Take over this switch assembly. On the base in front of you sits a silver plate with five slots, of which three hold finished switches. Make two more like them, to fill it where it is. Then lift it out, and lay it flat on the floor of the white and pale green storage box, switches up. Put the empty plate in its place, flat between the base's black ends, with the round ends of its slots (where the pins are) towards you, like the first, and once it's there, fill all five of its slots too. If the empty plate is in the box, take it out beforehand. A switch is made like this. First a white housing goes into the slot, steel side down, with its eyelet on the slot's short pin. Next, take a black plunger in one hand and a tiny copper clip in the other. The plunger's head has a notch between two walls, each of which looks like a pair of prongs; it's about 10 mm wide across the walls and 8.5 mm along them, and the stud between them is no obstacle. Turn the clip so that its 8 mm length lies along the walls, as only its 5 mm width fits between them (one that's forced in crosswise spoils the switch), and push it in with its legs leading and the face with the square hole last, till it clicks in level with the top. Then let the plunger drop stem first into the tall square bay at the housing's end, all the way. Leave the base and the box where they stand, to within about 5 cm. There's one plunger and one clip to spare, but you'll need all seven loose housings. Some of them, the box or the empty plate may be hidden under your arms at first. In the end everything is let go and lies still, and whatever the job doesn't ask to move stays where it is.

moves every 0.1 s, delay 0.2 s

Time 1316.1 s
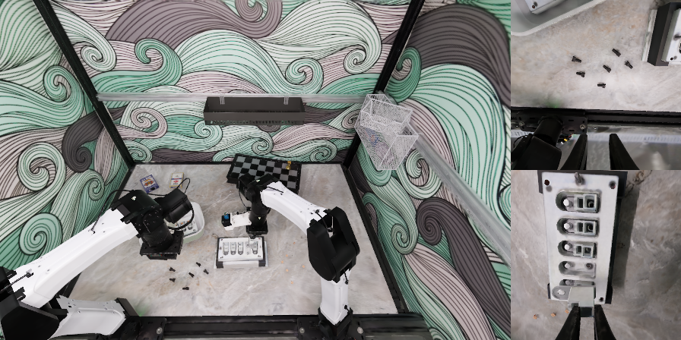C546 R495687343483598491494508599013 L437667318498600503600502506020

R488497495502504507490
R488495496502503507490
R488494497502503508490
R488495497502503508490
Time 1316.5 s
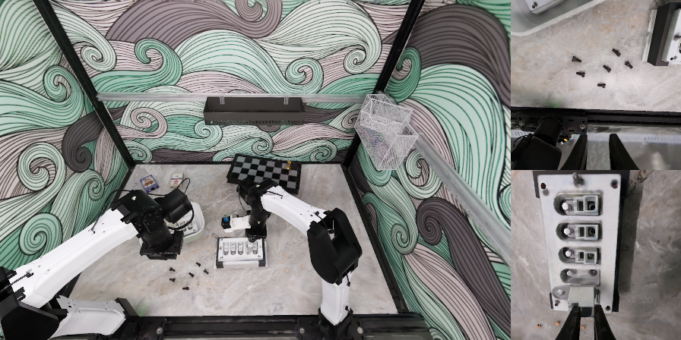C546 R495690341482598490498509600013 L437667318498600503600502506020

R488493497502502507490
R488490499502501507490
R488487500503501506490
R490487499502500506490
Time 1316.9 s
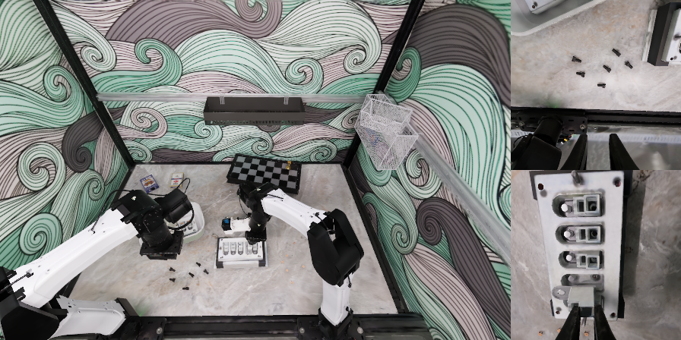C546 R494692340480598491500509600013 L437667318498600503600502506020

R491488499502500506490
R492488499502500505490
R493489499502500505490
R495493499501500503490
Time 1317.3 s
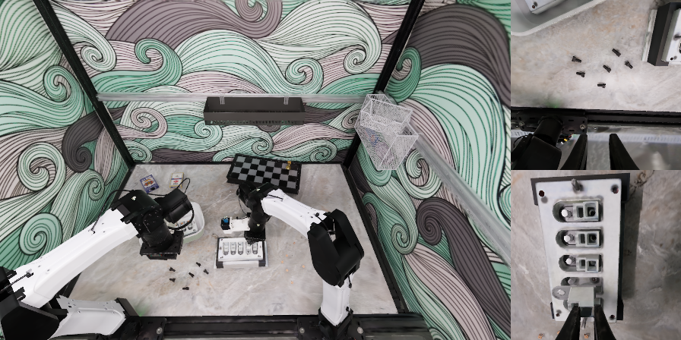C546 R493691340478597492500508600013 L437667318498600503600502506020

R497497500
hold
hold
hold
